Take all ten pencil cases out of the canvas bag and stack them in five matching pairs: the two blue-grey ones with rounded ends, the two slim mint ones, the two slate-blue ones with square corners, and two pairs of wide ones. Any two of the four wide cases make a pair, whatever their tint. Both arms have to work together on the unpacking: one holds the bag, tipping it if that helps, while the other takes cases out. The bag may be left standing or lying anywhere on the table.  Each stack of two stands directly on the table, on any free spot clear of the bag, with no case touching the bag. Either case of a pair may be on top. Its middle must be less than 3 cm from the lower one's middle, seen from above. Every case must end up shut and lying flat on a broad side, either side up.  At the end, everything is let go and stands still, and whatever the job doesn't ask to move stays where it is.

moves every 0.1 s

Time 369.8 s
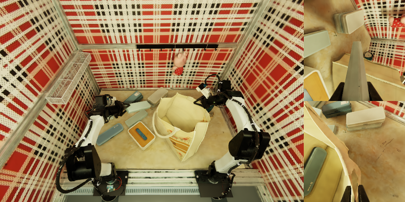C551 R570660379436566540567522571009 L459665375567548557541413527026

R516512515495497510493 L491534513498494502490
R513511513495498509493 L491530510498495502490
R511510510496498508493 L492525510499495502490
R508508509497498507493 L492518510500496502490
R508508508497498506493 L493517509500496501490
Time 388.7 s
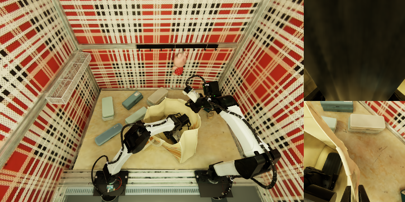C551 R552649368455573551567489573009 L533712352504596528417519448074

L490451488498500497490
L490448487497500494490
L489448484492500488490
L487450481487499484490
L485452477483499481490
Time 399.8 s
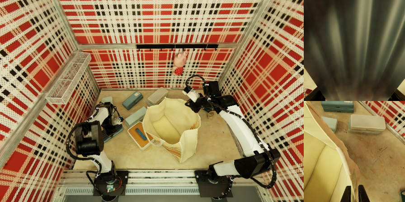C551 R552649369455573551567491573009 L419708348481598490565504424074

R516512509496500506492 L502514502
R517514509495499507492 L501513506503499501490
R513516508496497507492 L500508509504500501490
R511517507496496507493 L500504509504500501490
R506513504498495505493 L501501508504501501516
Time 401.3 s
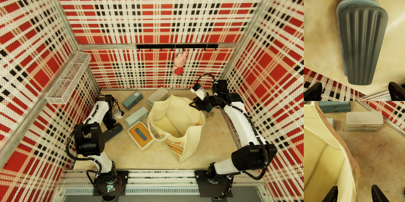C551 R563652373448571548569501573045 L422691353479597492566508425088

R511475486 L505445491
R519475486 L504459491
R524476487497499501500 L505475491
R525479488496498501500 L505488491
R520486488495498501500 L505491495
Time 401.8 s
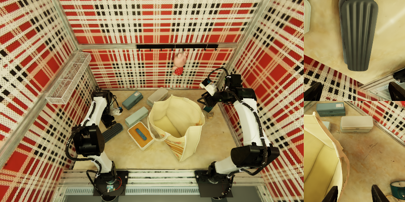C551 R573641373449569551570498572045 L422681351479597489566506425088

R514491487494497501500 L504491498
R511493487495497501500 L504491500503500499500
R509493489495497502500 L504492501503500499500
R507493489496498502500 L503493502503500499500
R504494490496498502500 L501495502
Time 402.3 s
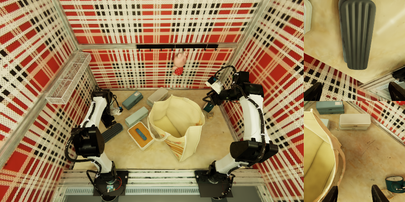C551 R579638372449571549569499572045 L423679350479597491566507425088

R503495490496498502500
R503494491497498502500
R504494492497499502500
R503495492497499502500
R500496492497499503500
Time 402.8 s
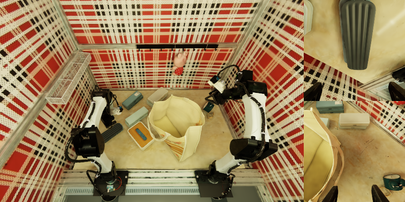C551 R582637372449571549569499573045 L423679350479597491566507425088

R498498492497499503500
R497499492497499503500
R496499493497499502500
R497499493497499502500
R497499493496500502500
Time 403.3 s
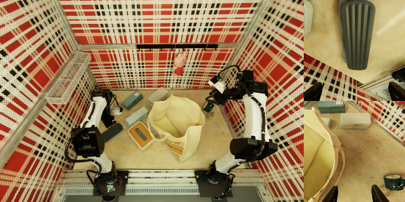C551 R582637371448571548568500573045 L423679350480598491566507425088

R497498494497500502500
R498498496
R499499497
hold
hold
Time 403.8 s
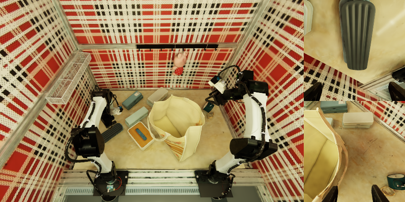C551 R581636370447571546567503574045 L423679350480598491566507425088

hold
hold
hold
hold
hold
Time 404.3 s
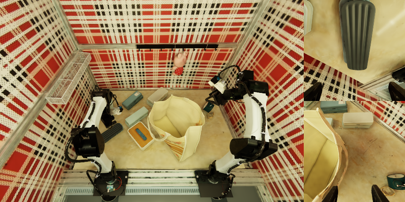C551 R581636370447571546568503574045 L423679350480598491566507425088

hold
hold
hold
hold
hold
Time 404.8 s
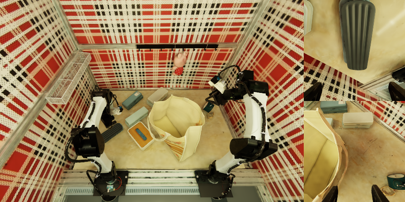C551 R581636370447571546568503574045 L423679350480598491566507425088

hold
hold
hold
hold
hold
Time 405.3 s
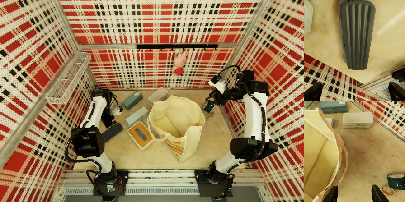C551 R581636370447571546568503573045 L423679350480598491566507425088

done
